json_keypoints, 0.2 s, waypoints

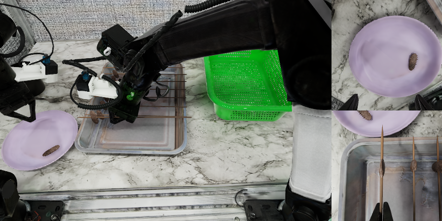R 213 104 88, -6 52 -85, 100 -4 -9, 2. L 216 321 128, 4 2 -100, -71 -71 -4, 67. Camera -124 -39 500, 66 2 -75, 0 -100 -2
{"right": {"points": [220.3, 41.2, 189.9, 202.8, 104.4, 88.8, 224.2, 103.6, 86.9]}, "left": {"points": [211.7, 318.0, 247.9, 185.3, 290.2, 126.2, 246.7, 351.6, 129.9]}}

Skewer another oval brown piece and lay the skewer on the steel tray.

{"right": {"points": [220.1, 44.1, 171.9, 211.3, 108.3, 70.4, 231.3, 107.4, 70.1]}, "left": {"points": [205.7, 318.8, 248.2, 171.7, 288.5, 128.8, 234.5, 349.7, 127.7]}}
